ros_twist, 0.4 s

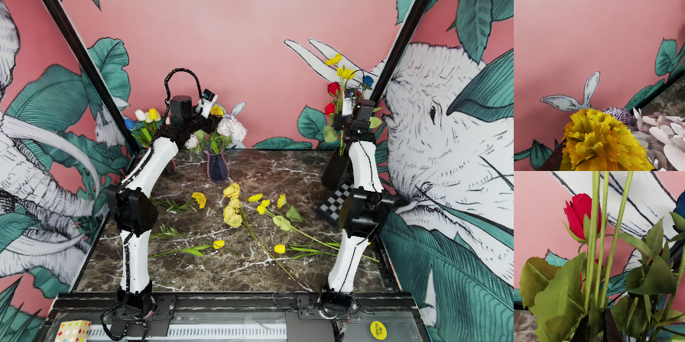R 622 -410 349, 96 -8 -28, -3 -98 19, 11. L 607 98 346, 83 -48 -29, -54 -82 -20, 48. Camera -118 -53 882, 63 -2 -77, 0 -100 2

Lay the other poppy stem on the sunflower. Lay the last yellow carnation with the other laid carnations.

right_twist: {linear: {x: -0.046, y: 0.062, z: 0.096}, angular: {x: -0.12, y: -0.17, z: 0.08}}
right_gripper: {position: 0.006}
left_twist: {linear: {x: -0.044, y: 0.018, z: 0.168}, angular: {x: -0.13, y: -0.24, z: 0.00}}
left_gripper: {position: 0.044}
